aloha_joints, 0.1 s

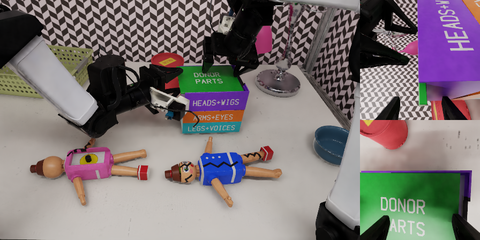R joints 18 104 94 -56 -5 16, 411 -158 160, 35 19 -92, 8 -98 -17, 81. L joints -36 117 51 65 19 91, 395 -48 137, 58 -82 -3, -2 2 -100, 51. Camera -157 -24 480, 76 -5 -65, -4 -100 3
[-0.629, 2.043, 0.884, 1.135, 0.327, 1.587, 0.54, 0.308, 1.817, 1.647, -0.978, -0.081, 0.273, 0.86]

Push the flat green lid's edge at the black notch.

[-0.629, 2.043, 0.884, 1.135, 0.327, 1.587, 0.53, 0.276, 1.778, 1.612, -0.980, -0.090, 0.239, 0.85]
